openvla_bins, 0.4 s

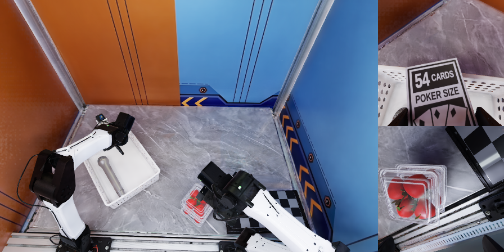R 87 276 719, -15 51 85, 78 58 -22, 93. L -371 56 979, -55 4 83, 70 -52 49, 69. Camera 920, -1 -64 -77

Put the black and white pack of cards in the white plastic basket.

128 128 128 128 128 128 255 154 148 135 127 143 145 148
